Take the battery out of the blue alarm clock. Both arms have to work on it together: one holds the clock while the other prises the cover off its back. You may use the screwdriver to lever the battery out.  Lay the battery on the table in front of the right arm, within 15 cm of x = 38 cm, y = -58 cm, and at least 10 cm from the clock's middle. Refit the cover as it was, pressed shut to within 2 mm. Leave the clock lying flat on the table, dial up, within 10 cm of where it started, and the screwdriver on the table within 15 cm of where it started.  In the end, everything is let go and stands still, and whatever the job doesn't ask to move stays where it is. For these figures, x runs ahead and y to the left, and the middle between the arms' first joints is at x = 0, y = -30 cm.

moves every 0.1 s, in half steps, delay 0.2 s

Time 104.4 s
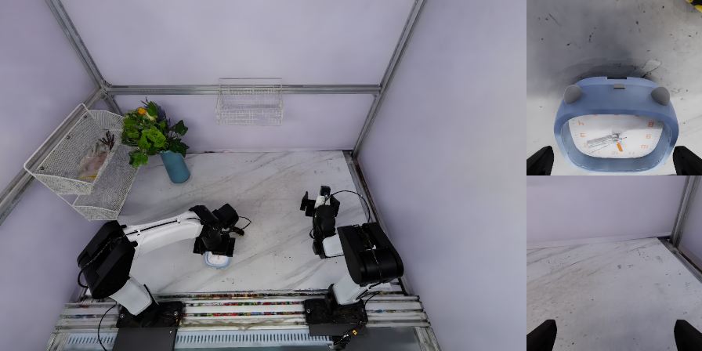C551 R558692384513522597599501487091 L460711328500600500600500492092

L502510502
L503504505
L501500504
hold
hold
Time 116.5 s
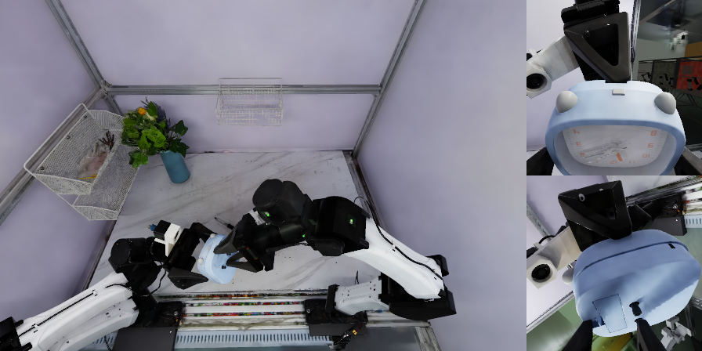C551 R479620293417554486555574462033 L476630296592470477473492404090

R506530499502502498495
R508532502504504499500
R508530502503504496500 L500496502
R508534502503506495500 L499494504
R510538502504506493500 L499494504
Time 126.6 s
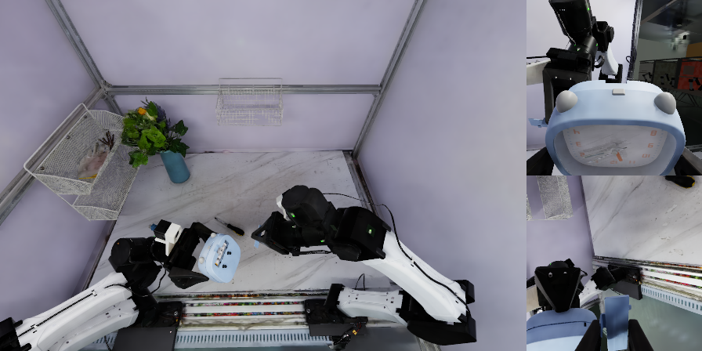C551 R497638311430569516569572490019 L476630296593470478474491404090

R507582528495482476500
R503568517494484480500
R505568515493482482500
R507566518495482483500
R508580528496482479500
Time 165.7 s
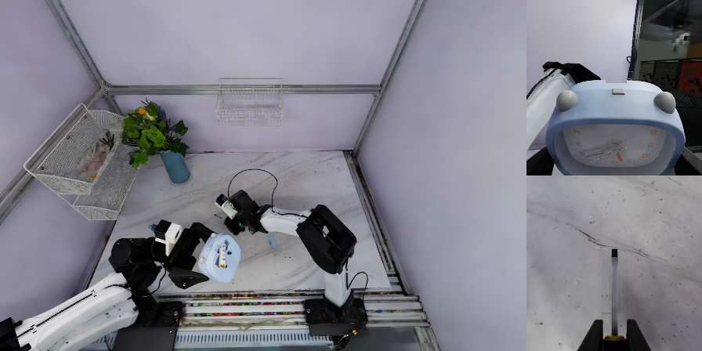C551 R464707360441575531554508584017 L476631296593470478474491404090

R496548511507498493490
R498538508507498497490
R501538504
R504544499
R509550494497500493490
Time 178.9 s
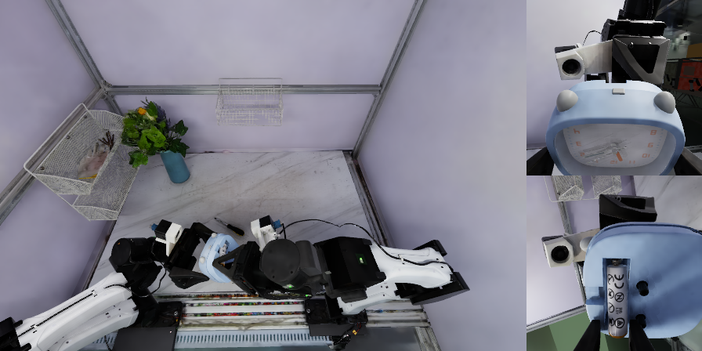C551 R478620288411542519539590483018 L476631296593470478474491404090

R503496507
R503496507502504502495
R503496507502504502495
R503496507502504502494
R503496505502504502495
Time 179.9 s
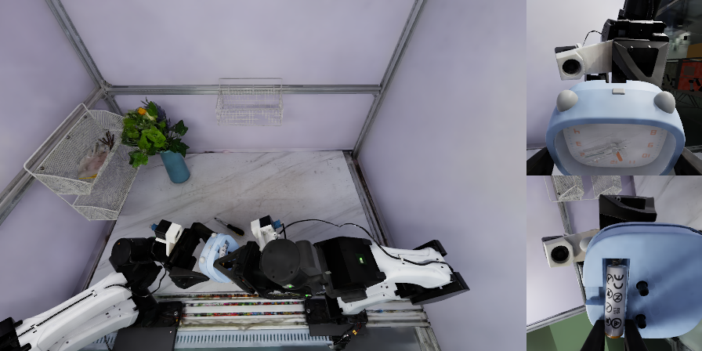C551 R478620289411542520539590483014 L476631297593470478474490404090

hold
hold
hold
hold
R507498493
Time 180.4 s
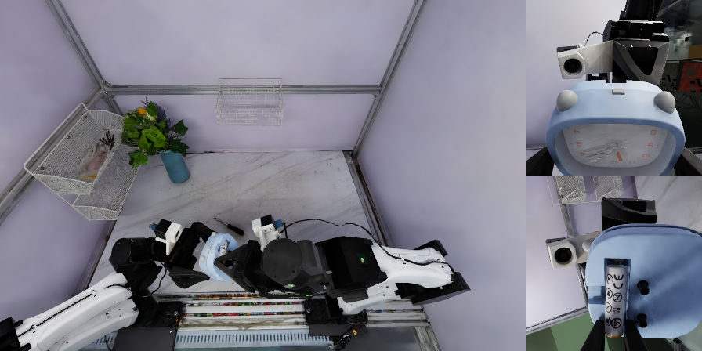C551 R478620289411541521538591482014 L476631297593470479475490404090

R517494485
R526490483
R528490481
R526492483
R517494485 L501500504
R515496487 L501500504
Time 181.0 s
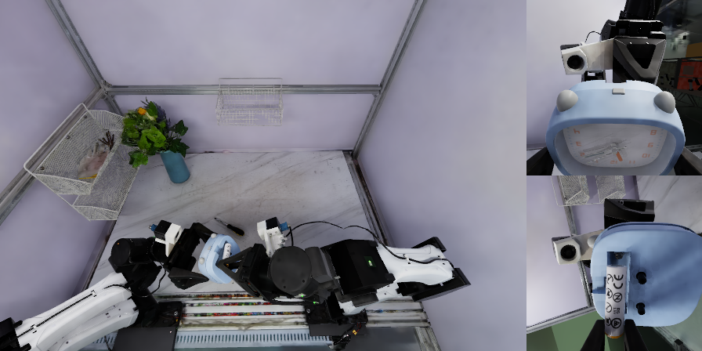C551 R482618287411540523536592483014 L476631296593470477474491404090

R517496485 L501500504
R518494481499494496500
R520492482498494498500
R517494485498496498500
R513498488
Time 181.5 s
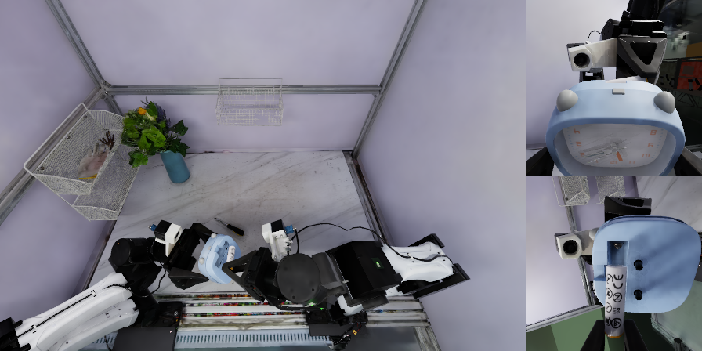C551 R484617285411540524536592483014 L476631296593470477474491404090

R508500491499496496500
R506500493499494496500
R506500491497494495500
R504500491497494495500
R502502490499494496500
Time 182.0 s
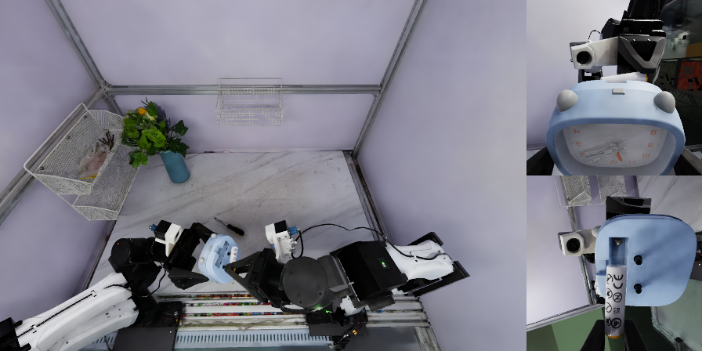C551 R485616285411539524536592483014 L476631296593470477474491404090

R498508489499494496500
R496510491499494496500
R496508491
R497504495
hold
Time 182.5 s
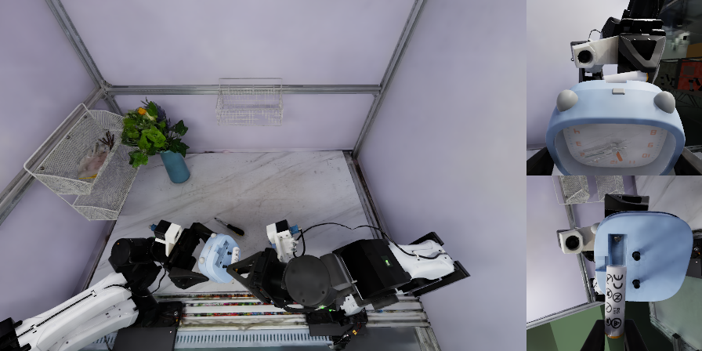C551 R486616284411541522538591483014 L476631296593470478474491404090

hold
hold
hold
R519516516506498493500 L497500504511494498490
R540532533509496487500 L496498507517488497490
R560548545512494480500 L496500511523484497490
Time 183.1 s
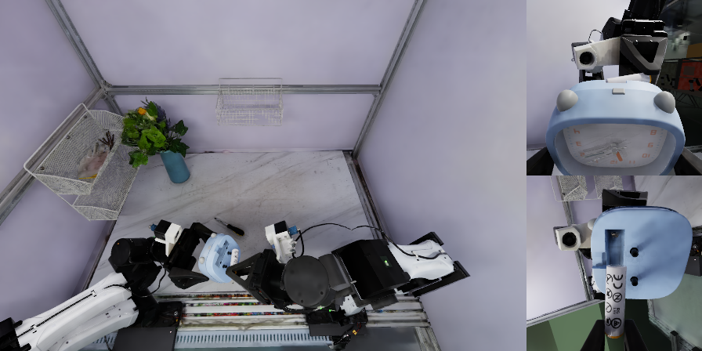C551 R485616284411542521539591483014 L476631296593470478474491404090

R550536533509494484500 L498500512519486498490
R549542522512488482500 L497500514521484498490
R545558521513486476500 L497500516523482499490
R555574532514486470500 L496500518527478497490
R543552519511488478500 L497500514521482498490
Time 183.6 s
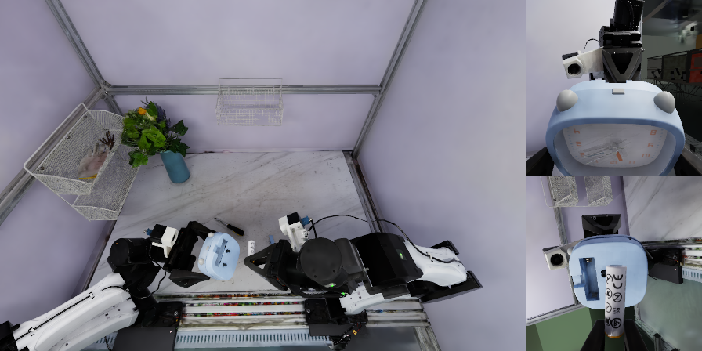C551 R495624292415549522547587489014 L475630298594470482482504402090

R538554514513484476500 L497502514521482498490
R533564519514482472500 L496504518523480499490
R537576530515484468500 L496502520525478497490
R534580535515482466500 L496502520527476497490
R528576534515478468500 L496504520527476497490
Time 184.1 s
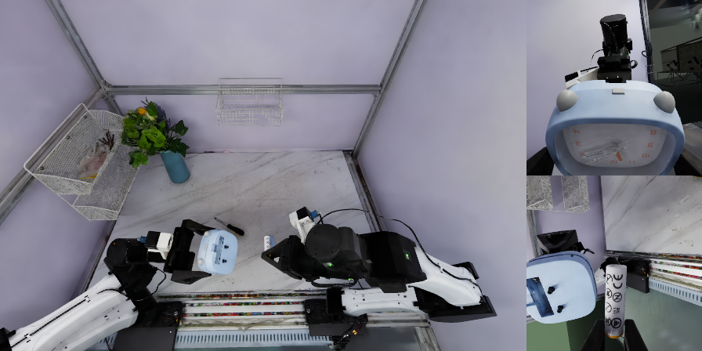C551 R504635300423560524560580496014 L474629300594469488494520402090

R523576535515476468500 L496504520529476498490
R521572539514474472500 L496506520529476498490
R518570542511474474500 L496508520527476499490
R517568548511474474500 L496508520527476499490
R507548528510476482500 L498512518518482502490
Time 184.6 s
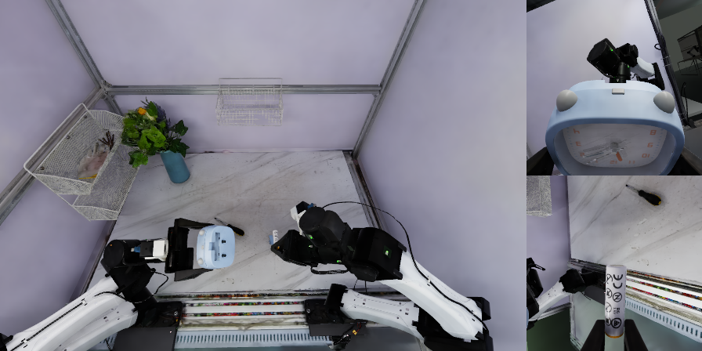C551 R510649310435572525575566505014 L473628303594467494508538408090

R508546528509476484500 L498514518518480502490
R515546538509478486500 L498514518520480500490
R524552554509482484500 L498514520523478499490
R514538540508482489500 L499518516516484501490
R513538535508480489500 L499518516518482502490
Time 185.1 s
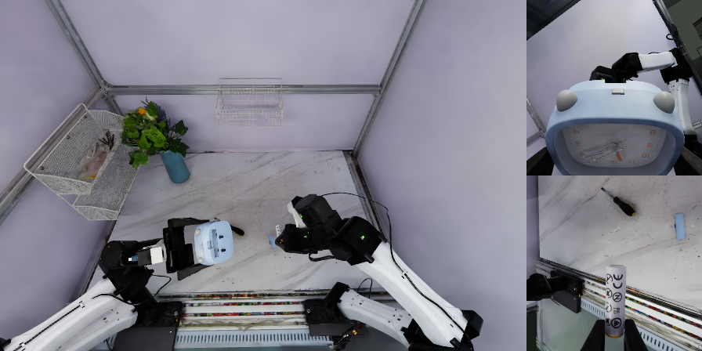C551 R515660320445580522583554512014 L472626305594465500520551416090

R520540541510478490500 L499518516520480500490
R528552555511480486500 L496518518523478499490
R519540539508482489500 L497520514516484499490
R519540537510480490500 L497516514518484500490
R526540542512480490500 L495512513523482499490
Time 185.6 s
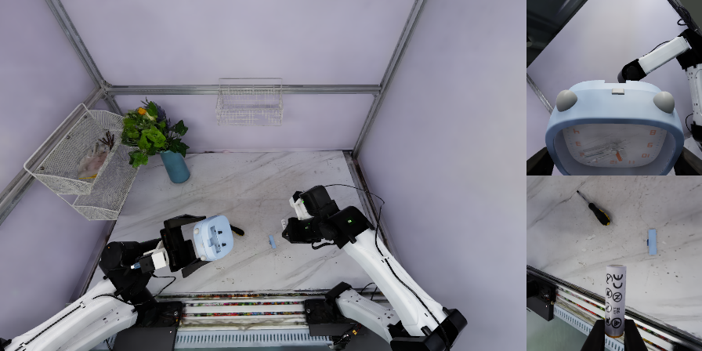C551 R520670329452586520587544519014 L472627308593463506529560426090

R536554552511482486500 L495512515527478497490
R525542538508484489500 L497516514518484500490
R525540538510480490500 L499516516518482500490
R530540543511480488500 L499516516521482498490
R540554553509480484500 L496518518525478499490
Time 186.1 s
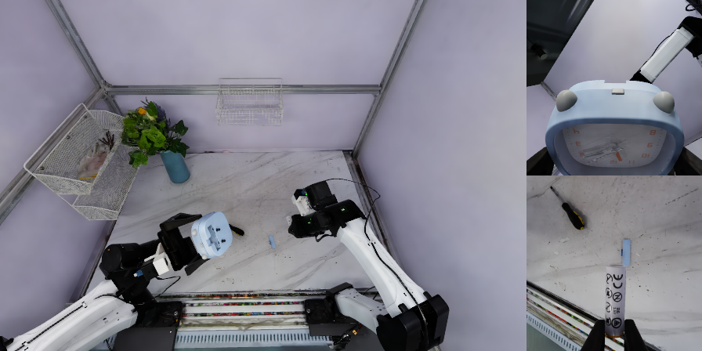C551 R526678336458588520589536529014 L471625309591459509538569438090

R527544536507484487500 L499518514518484500490
R531542537509482486500 L497514514518482500490
R536542544511482484500 L495512515521480498490
R548554555512482482500 L496514518525478499490
R537546540509486486500 L497516514518484500490
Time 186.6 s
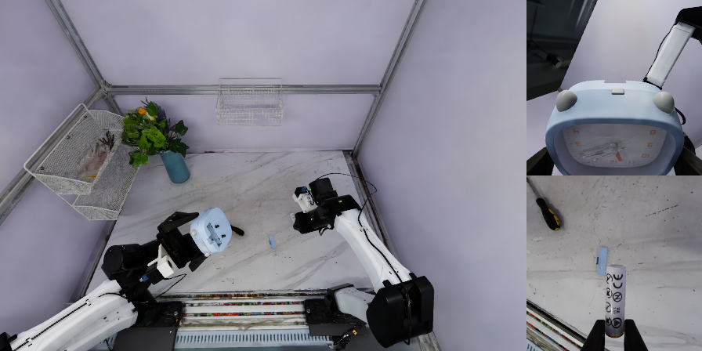C551 R533686345464591520588527538014 L470625312588455513546576453090

R537544540509484486500 L497516514518484500490
R537544546511484486500 L495514513521482498490
R548556555510484482500 L495514515525478497490
R537544540507488485500 L495514513519482498490
R537542538509486486500 L493512513519482498490
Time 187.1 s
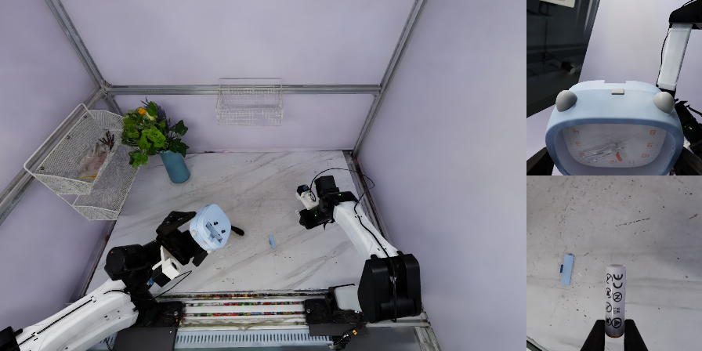C551 R541695354471593521587517546014 L469625314586451516551580469090

R542544543509486486500 L491510513523480499490
R553558550507486485500 L493510515525478497490
R540548535504490489500 L495514513518482500490
R536548532506488489500 L493514513523480499490
R533548529508488489500 L491512513525478497490
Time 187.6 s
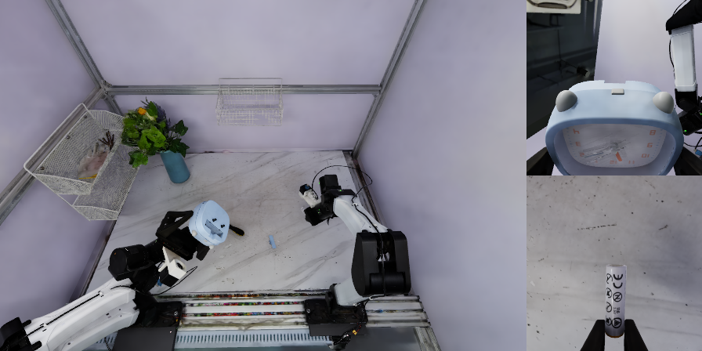C551 R549705362477595522585508552014 L469625317583447518555582485090

R534554525504490491500 L491510513525478497490
R524558513502494492500 L493508507517484497490
R513550507 L493510503511490498490
R508546502 L494512501504494501490
R506538499 L496514501
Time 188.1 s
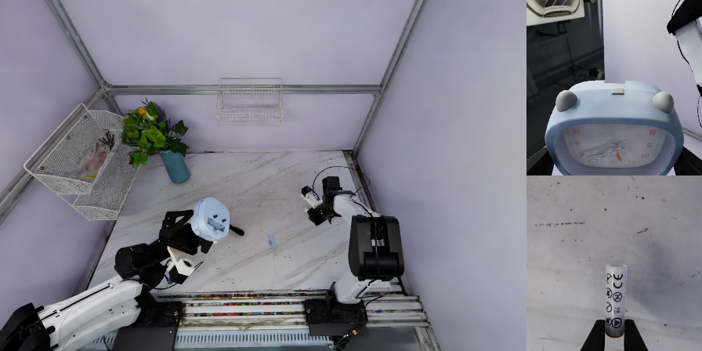C551 R553713367480595524582502558014 L468624319580443519558582501090

R506532499 L499518504
R505528497 L499518504
R505528497 L499516504
R506526493 L501510504
R506526493 L502506502
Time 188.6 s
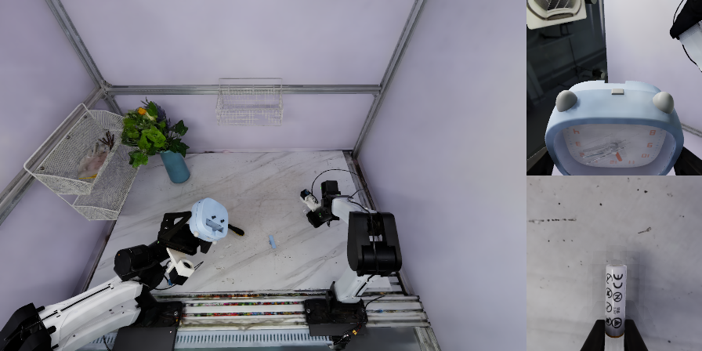C551 R553718368481595526581501558014 L467625319580443520557582503090

R504528491 L502504502
R504528491 L502504502
R504524491
R506516493
R504512491
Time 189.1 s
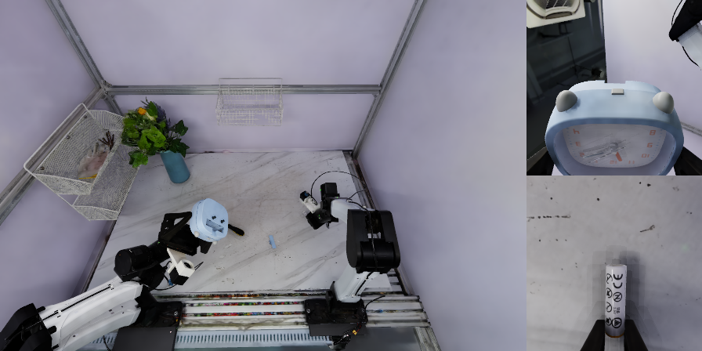C551 R553721368481595526581501558014 L467626319580443520557582503090

R504512491
R504512489
R504512489
R504512491
R504508493
R503504496
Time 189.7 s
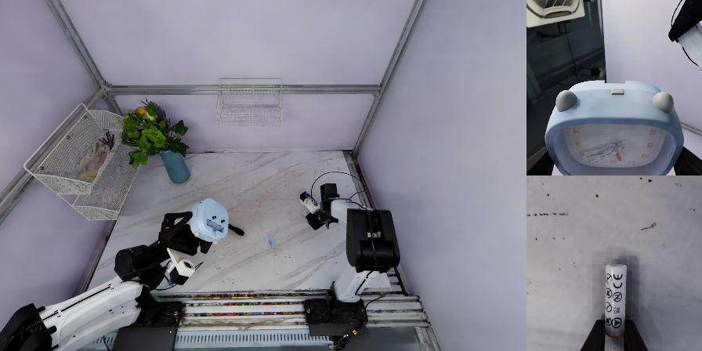C551 R554722367481595525581501558014 L467626319580444520557582503090

R501502496
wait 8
R500502498498500500518
R500502498498500500518
R500502498498500500512
hold
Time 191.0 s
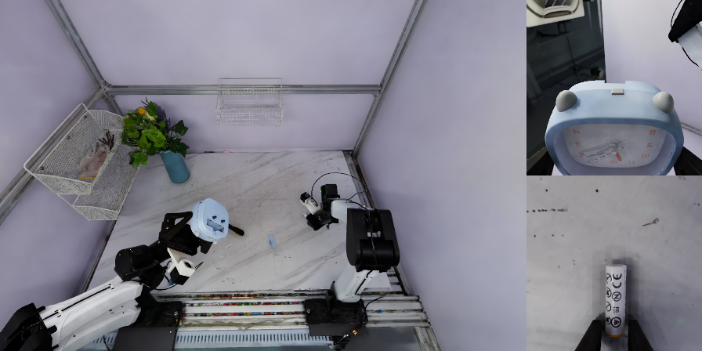C551 R553722367480595525581502558030 L467626319580444520557582503090

R502502498
R504502499
R502476498
R502448498
R485434493499488496540
R469420492501474494540
R449430488504460493522
R437448479502450490500
